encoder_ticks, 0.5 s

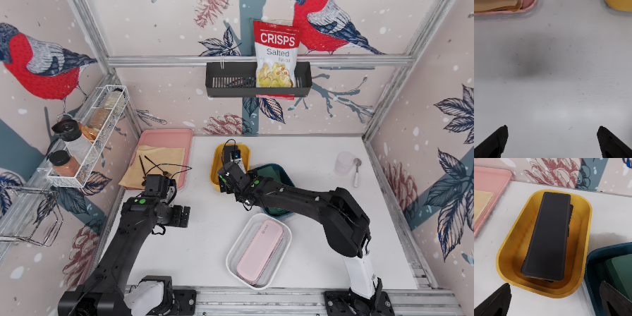R joints 54 120 93 -19 34 28, 399 78 141, 78 14 -61, 18 -98 1, 92. L joints -2 63 47 -53 1 4, 237 297 127, 35 -3 -94, -9 -100 0, 92. Camera -120 63 881, 64 2 -77, 1 -100 -1
2658,3411,3106,1830,2431,2368,92,2030,2762,2586,1440,2060,2091,92

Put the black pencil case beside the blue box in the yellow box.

2591,3079,2765,1701,2314,2384,93,2030,2762,2586,1440,2060,2091,92
